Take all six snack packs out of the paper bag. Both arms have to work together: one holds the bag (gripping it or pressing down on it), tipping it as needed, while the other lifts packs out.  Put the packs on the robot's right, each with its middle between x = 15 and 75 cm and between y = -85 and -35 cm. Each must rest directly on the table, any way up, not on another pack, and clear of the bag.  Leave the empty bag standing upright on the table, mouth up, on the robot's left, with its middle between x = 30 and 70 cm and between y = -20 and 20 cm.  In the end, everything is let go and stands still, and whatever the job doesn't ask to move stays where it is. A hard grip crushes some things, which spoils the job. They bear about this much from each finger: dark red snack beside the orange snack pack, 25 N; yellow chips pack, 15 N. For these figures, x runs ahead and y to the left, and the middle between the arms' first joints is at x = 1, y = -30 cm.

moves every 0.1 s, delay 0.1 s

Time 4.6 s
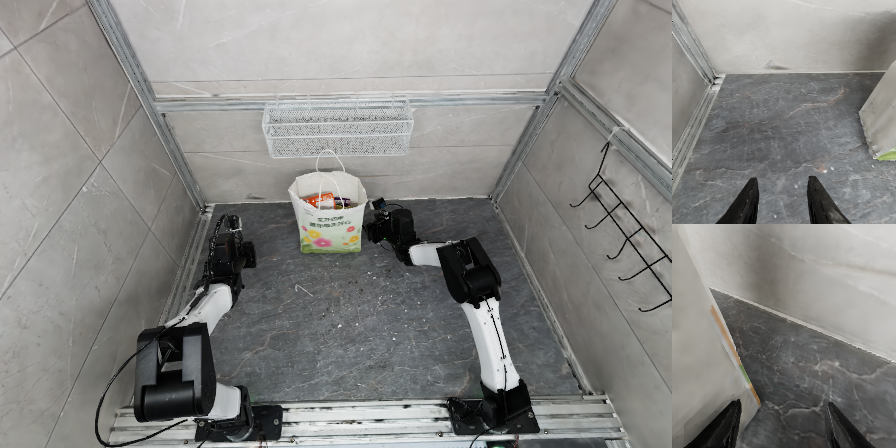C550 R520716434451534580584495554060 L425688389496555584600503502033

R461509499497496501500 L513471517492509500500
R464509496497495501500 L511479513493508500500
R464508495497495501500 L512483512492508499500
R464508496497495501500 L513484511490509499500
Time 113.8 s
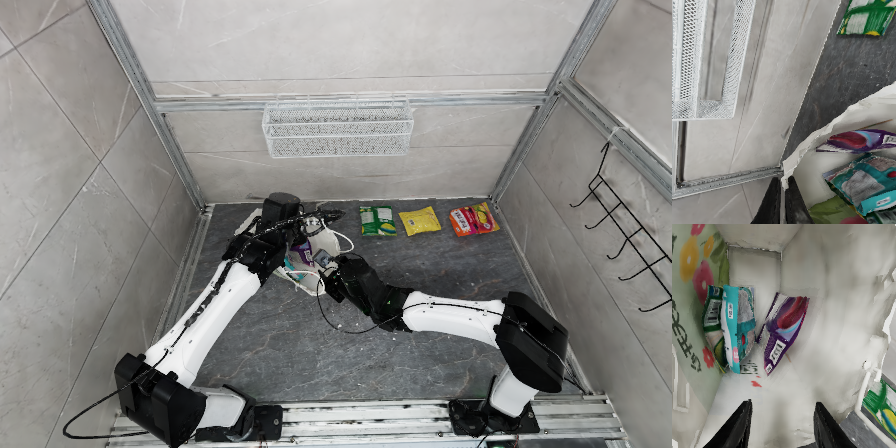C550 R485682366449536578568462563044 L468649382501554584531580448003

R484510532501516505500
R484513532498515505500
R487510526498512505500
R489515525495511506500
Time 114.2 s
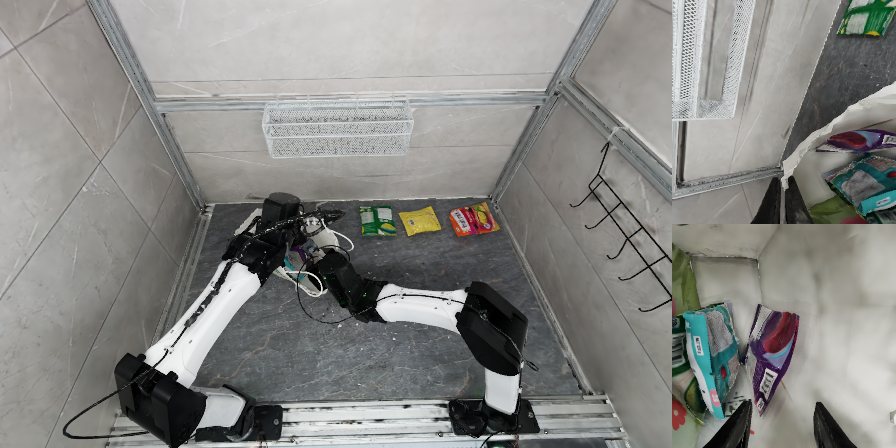C550 R477684375458533585578466552044 L468649382501554584531580448003

R491519526493510506500
R489521530492510508500
R489525529491508508500
R493526526492507506500
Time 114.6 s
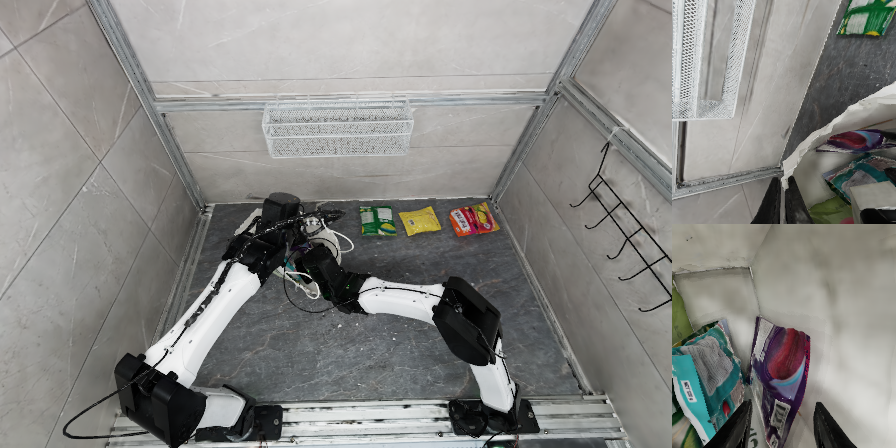C550 R470686382461534586584475548044 L468649382501554584531580448003

R494525524493506504500
R497520516495504502500
R497519512496501501500
R497521510496500499500
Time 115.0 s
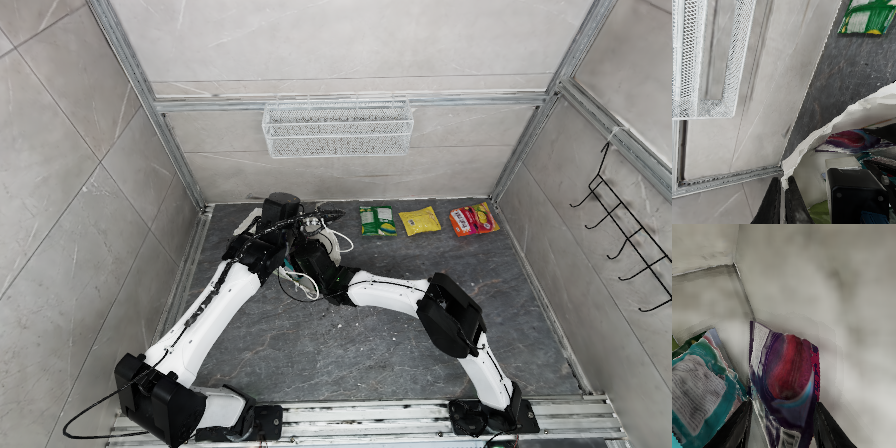C550 R467689387464535586588482544044 L468649382501554584531580448003

R496523508494495498500
R496524505491491497500
R498526501488486495500
R498526498486483494500
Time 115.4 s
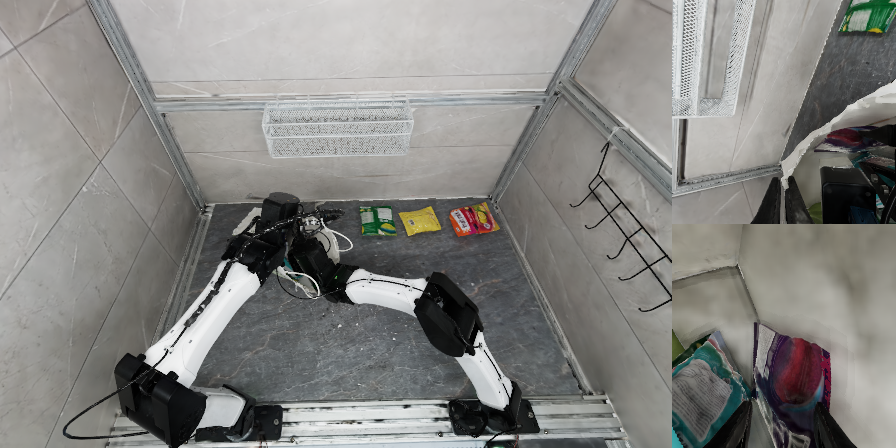C550 R464689388460536584587485547044 L467649382500554584531580449003

R499525497487484494500 L502499500
R499526494487484494500 L503498499
R498527492486483494500 L504498499
R498526493488485494500 L504497499
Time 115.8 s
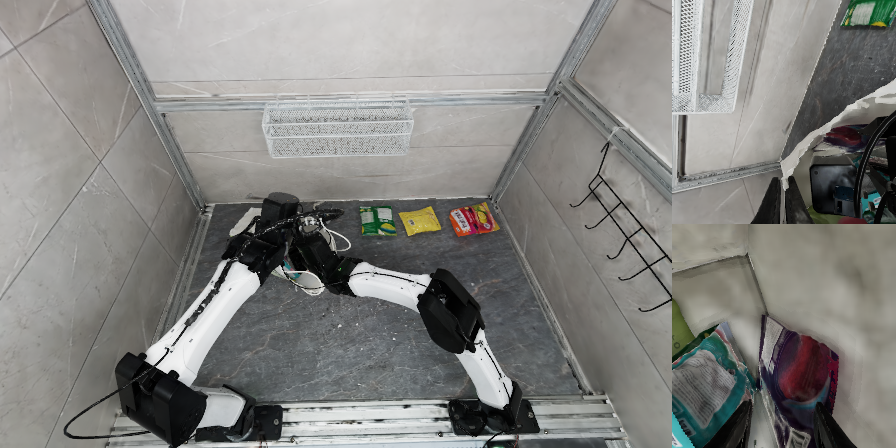C550 R462690388451543576580489558044 L466649382498555584531580449003

R500525495490488494500 L504497499
R501518499494493495500 L501497499
R500514501496495497500 L499497500
R501513502498497497500 L498498500
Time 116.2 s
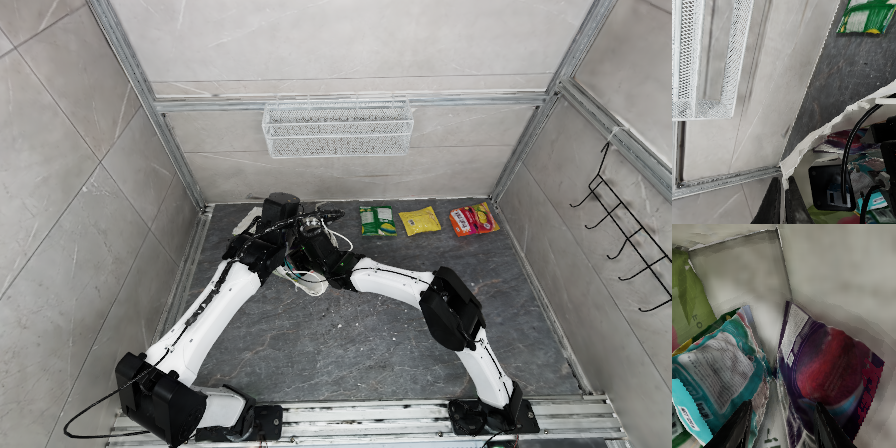C550 R462693386445550567574491567044 L468649382501555584531580448003

R502514503498498497500 L498498500
R503514504498498497500 L498498500
R503514504499498497500 L498498500
R503512503 L498498500
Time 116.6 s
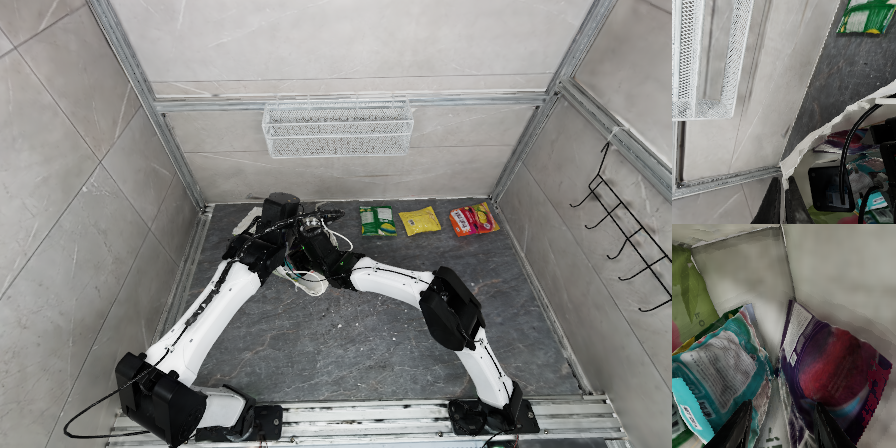C550 R462694386445551565573492568044 L468649382501555584531580448003

R502508502 L498498500
R503505503 L498498500
R503504503 L499498500
R503504503 L499498500
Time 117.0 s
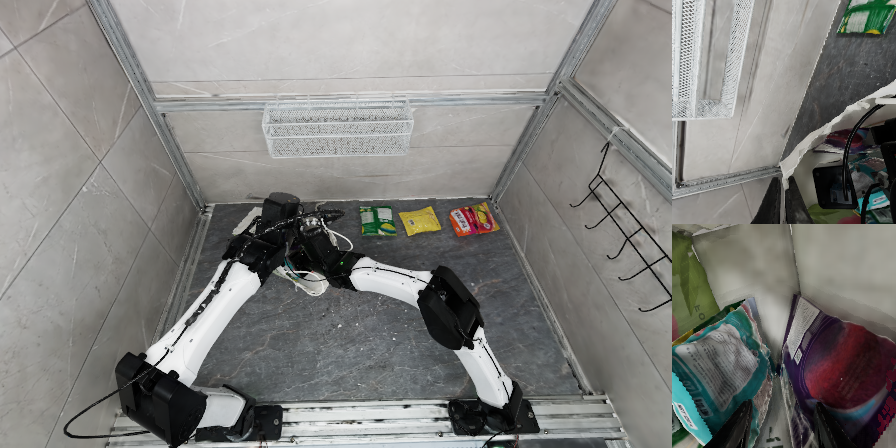C550 R461696385444552564571491570044 L468649382501555584531579448003

R503503502
R502503502
R502503501
R502503501
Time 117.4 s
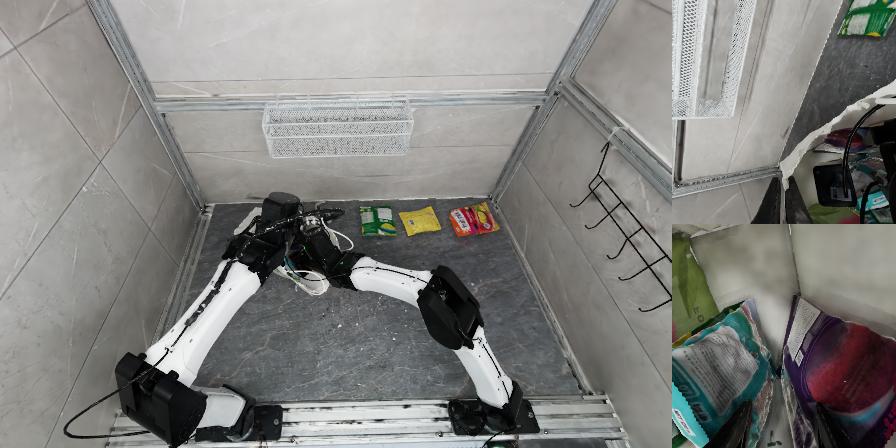C550 R462696386444552564571491570044 L468649382502554584533579448003

R502502501
R502502501
R502502500
R501502500
R501502500
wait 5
R503500498
R505499497500502499500
R510495493501503498500
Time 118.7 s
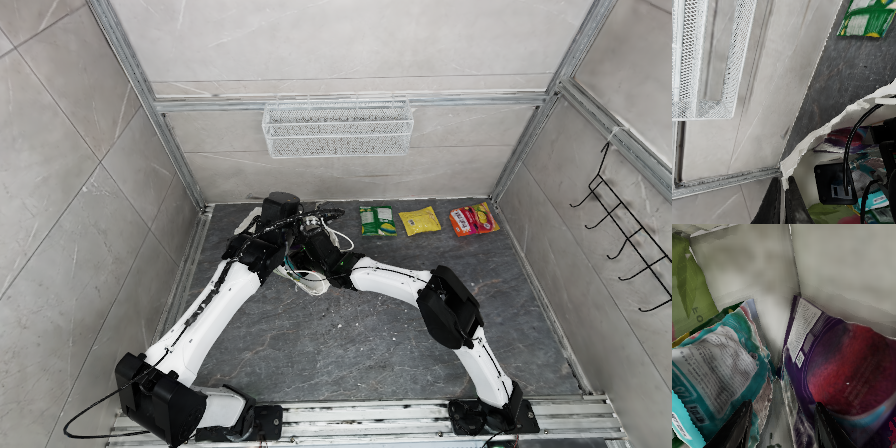C550 R462697386444552564571491569044 L468649382502554584532579448003

R515491490502505498500
R520484487503507497500
R522480486503508497500
R517478491503507498500 L497500500
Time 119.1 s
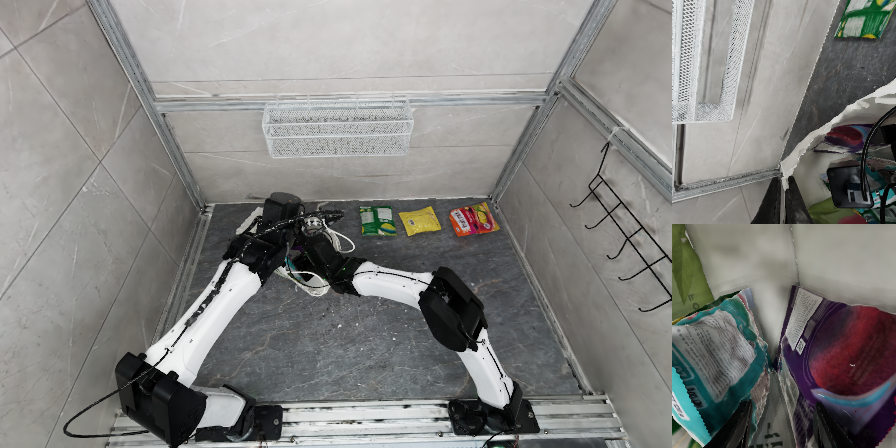C550 R466699383448553567573487567044 L469649382503555584531579447003

R515474496505509500500 L497500500
R515472500507512501500 L497500500
R515472503508515501500 L497500500
R515473507509516501500 L497501500
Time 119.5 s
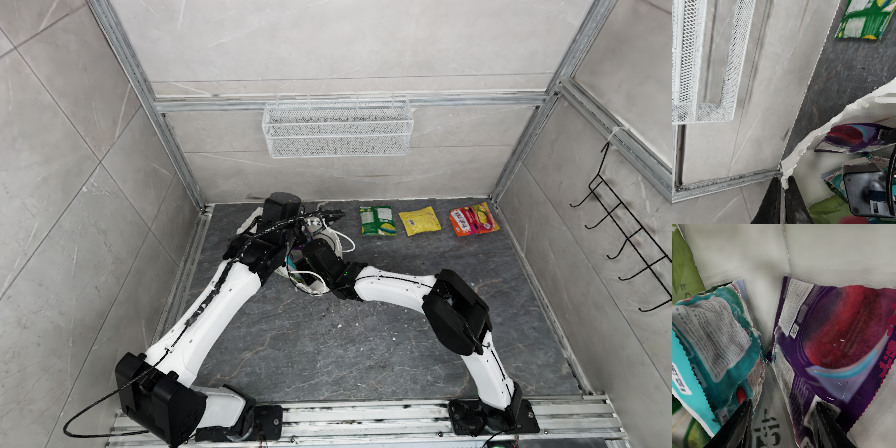C550 R468699382453552571577483562044 L469649382503554584531579448003

R513474509508515501500 L497501500
R512475511509515502500 L497501500
R511477512509516502500 L497502499
R509478511508514502500 L497503499
